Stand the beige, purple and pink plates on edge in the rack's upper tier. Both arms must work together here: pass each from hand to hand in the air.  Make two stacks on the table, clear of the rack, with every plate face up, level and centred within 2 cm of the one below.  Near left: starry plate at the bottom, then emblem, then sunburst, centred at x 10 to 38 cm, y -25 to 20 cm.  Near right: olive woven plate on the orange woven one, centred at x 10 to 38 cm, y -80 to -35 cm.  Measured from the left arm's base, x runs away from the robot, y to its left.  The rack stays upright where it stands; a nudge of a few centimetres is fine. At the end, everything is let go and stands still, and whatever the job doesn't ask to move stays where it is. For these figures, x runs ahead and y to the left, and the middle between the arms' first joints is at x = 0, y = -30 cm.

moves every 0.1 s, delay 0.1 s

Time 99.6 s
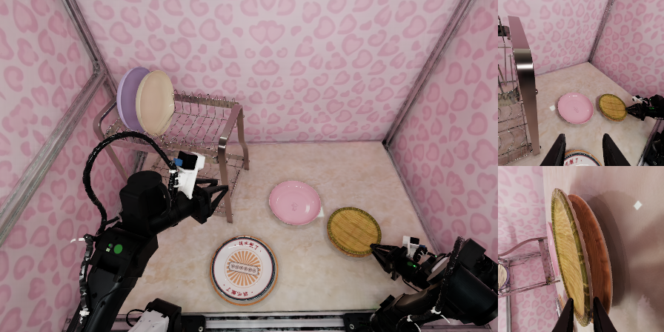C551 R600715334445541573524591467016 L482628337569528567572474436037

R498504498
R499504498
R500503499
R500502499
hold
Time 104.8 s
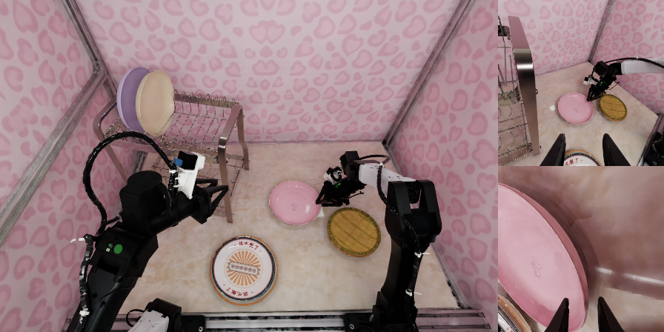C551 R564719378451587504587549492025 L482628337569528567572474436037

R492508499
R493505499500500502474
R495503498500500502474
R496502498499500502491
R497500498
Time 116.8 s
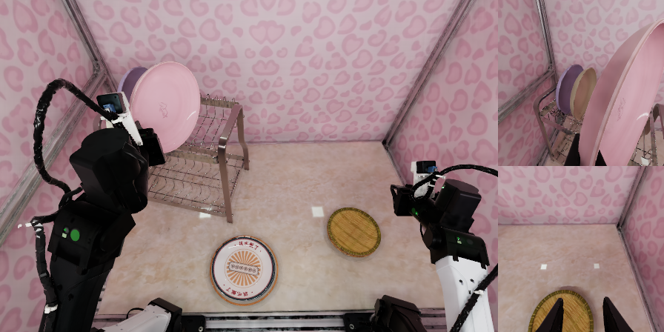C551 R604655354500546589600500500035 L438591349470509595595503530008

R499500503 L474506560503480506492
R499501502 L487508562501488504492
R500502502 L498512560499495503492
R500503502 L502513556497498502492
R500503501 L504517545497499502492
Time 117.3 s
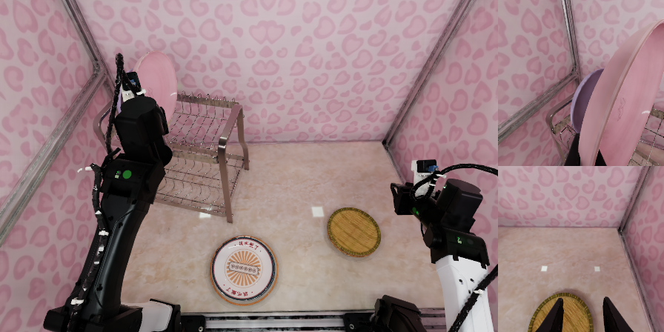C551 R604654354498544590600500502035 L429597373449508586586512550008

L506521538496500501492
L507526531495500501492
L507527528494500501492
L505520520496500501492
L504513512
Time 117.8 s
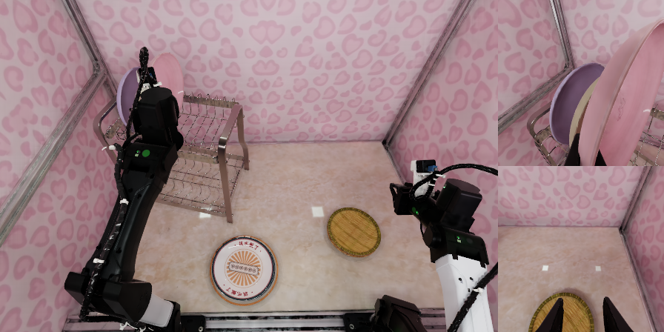C551 R604654355498545589600500502035 L431604386448512585585516550008

L503507506
L502506505
L502508505
L502508504
L502509504
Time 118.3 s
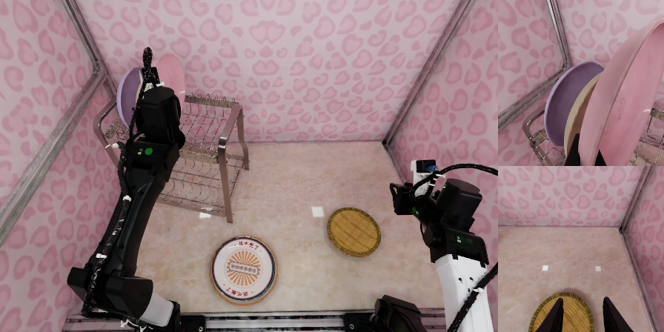C551 R604654355498545589600500502035 L431604387448511585585516550008

L502509504
L501509504
L500507503
L500505502
hold
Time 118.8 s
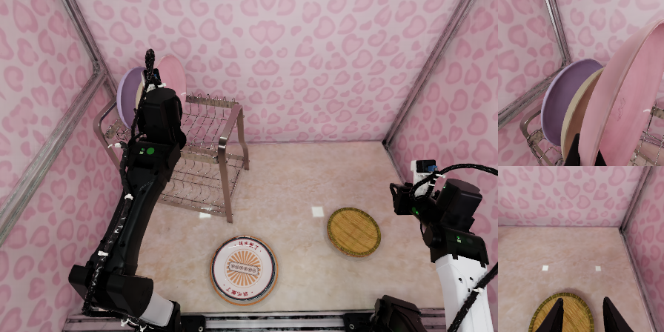C551 R604654355498545589600500502035 L431606388448513585585517549008

hold
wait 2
L499507501496499501492
L499513503493498501492
L500515503492498501492
L500515501492499501492
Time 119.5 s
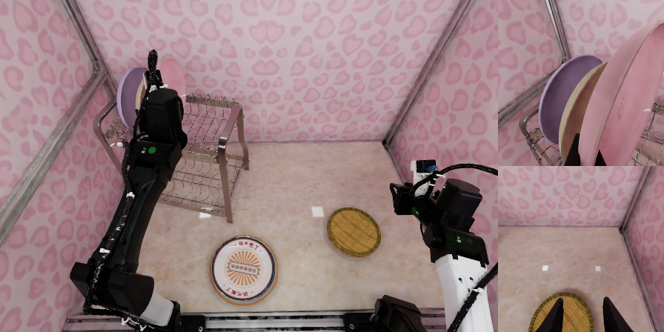C551 R604654355498545589600500502035 L431609390447515584584520550008

L501510498494499501492
L501505496496499501492
L502505497496499500492
L503507497496500500492
L503508498495500501492
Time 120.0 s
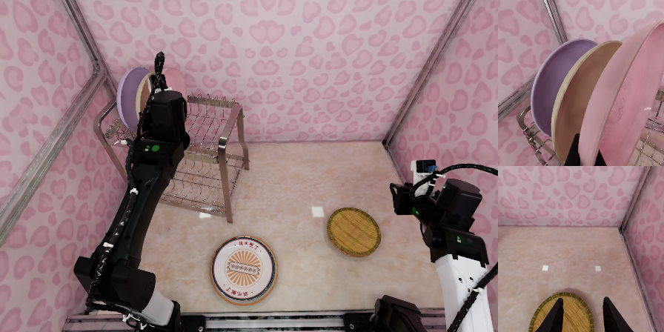C551 R604654355498545589600500502035 L431614390446520582583525549008

L503509498495500501492
L503509499495500501492
L502509499495500501492
L501508499495500501492
L501507498496500501492
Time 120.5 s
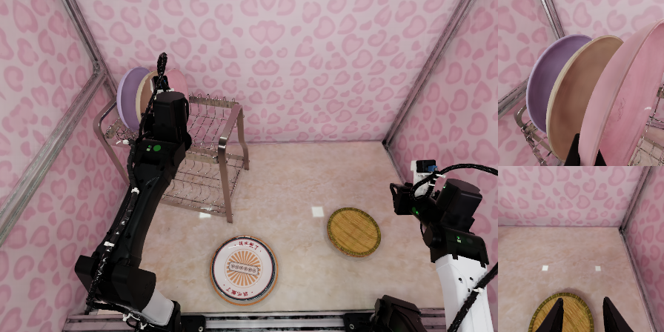C551 R604654355498545589600500502035 L432615390446521582584525549008

L501507498496500501492
L500507498496500501492
L501507498496500501492
L501507498496500501492
L500506498496500501492
L499504499
L498500500
hold
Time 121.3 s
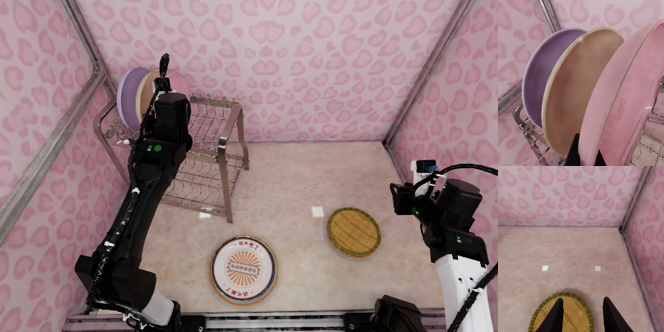C551 R604654355498545589600500502035 L432616390447523581584527547008

hold
L499500500499499500524
L499500500499499500524
L499500500500500500518
L500497500
L501495500
L502495500
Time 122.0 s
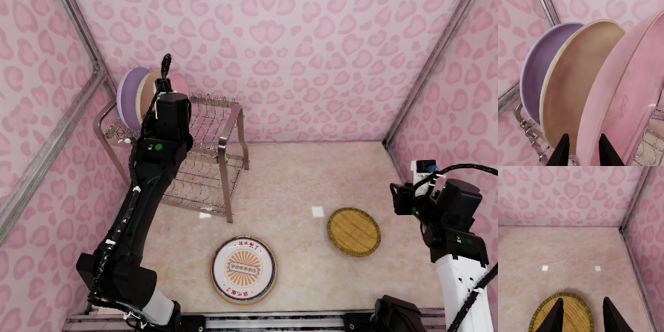C551 R604654355498545589600500502035 L432618390445525580583529547030

L502495500
L502495500
L502496499
L501497499
L500498498
L500499498
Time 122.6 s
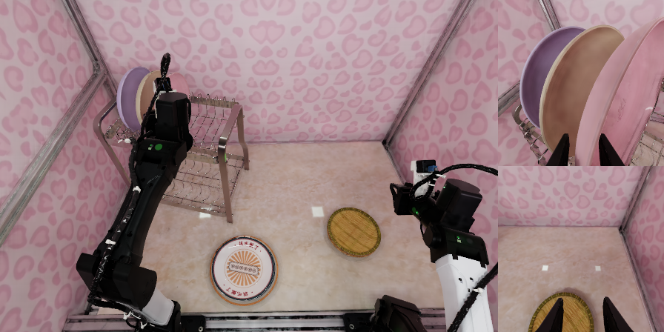C551 R604654355498545589600500502035 L432617390446524581584528547030

L500499498
hold
hold
hold
L507499490
L514496479
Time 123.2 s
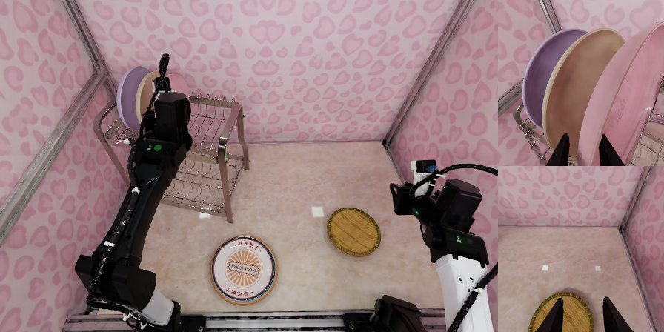C551 R604654355498545589600500502035 L432616390447523581584527547030

L521492466
L524489457
L518493456499497499500
L511501458497497499500
L496521459496502495506
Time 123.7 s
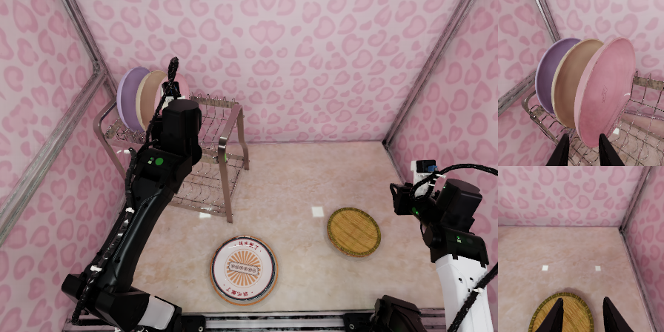C551 R604654355498545589600500502035 L443610377451522584586525544030

L485538458495508492506
L479556456495514487506
L478561458498517483500
L486566466500519482500
L495568475500521483500
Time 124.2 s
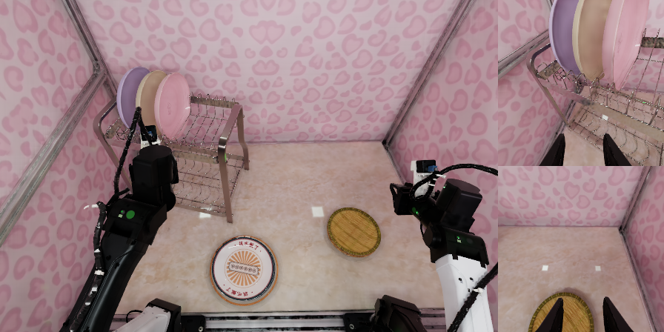C551 R604654355498545589600500502035 L433629356462532587592517535038

L504555487501520486500
L508541493502519489500
L513517501503515493500
L513503505503511496500
L510494507503508498500
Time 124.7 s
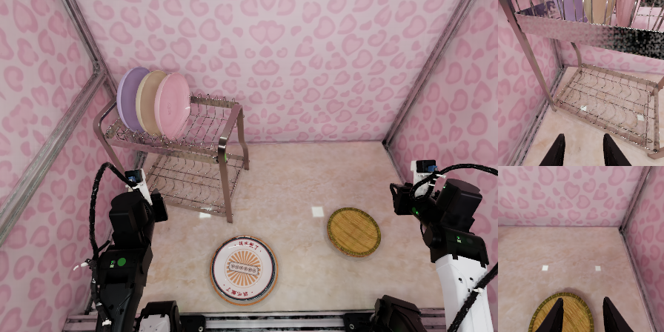C551 R604654355498545589600500502035 L429650347480537591598502521038

L507495506502505499500
L504497505501503500500
L502498504
L500498504
L500498503
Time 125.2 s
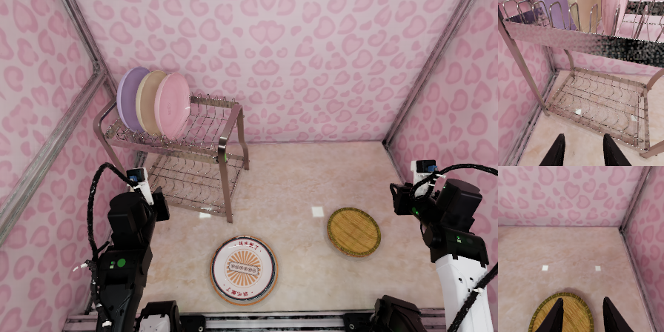C551 R604654355498545589600500502035 L431649348485535592599500516038

L500498501
L500497500
L499497500
L499497500
L499497500
L500497499
L500497499
L499498500
L499499500
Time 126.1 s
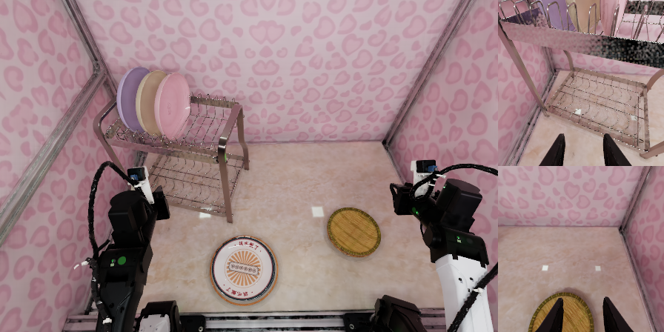C551 R604654355498545589600500502035 L432649349486535592599501515038

hold
hold
hold
hold
hold
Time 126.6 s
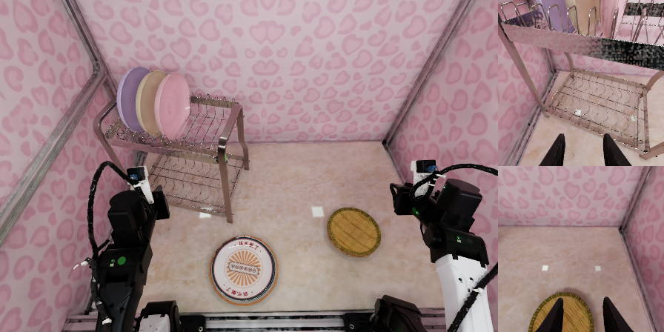C551 R604654355498545589600500502035 L432648349486535593599501515038

hold
hold
hold
hold
hold
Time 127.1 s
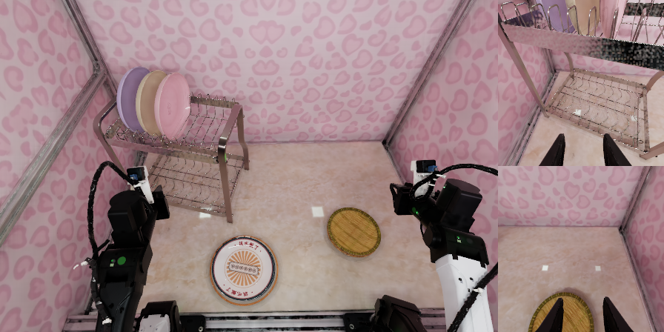C551 R604654355498545589600500502035 L432648349486535593599501515038

hold
hold
hold
hold
hold
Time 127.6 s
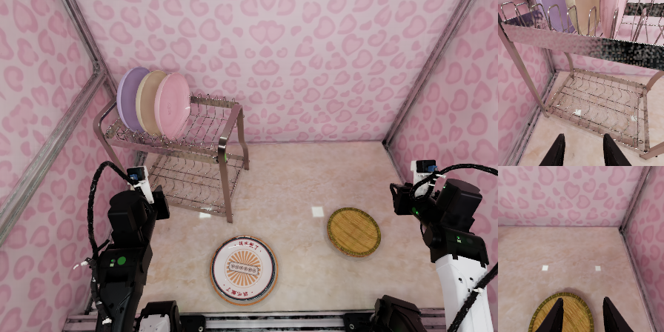C551 R604654355498545589600500502035 L432648349486535593599501515038

done
